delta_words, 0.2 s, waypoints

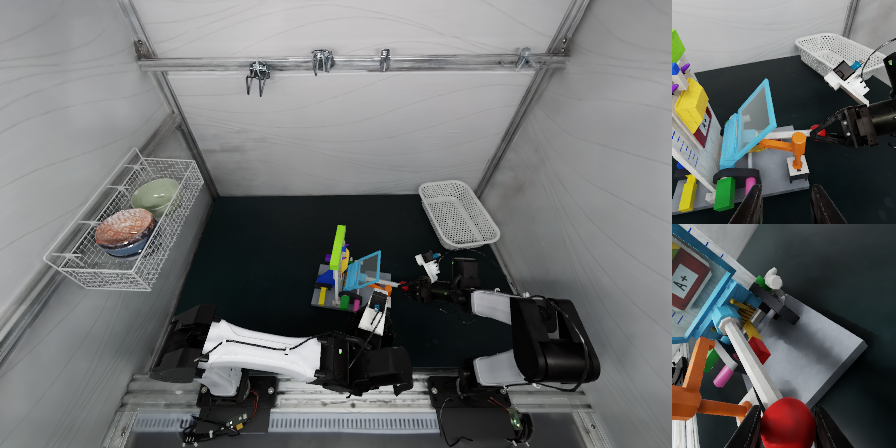R 205 780 402, -85 41 35, 53 66 53, 31. L 91 640 272, 31 34 89, 94 2 -34, 33. Camera 862, -1 76 65, 100 1 0

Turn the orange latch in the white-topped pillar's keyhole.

R left 1 down 3 near 3 tipnear 1 ccw 1 close 6 L up 2 tipright 1 open 1
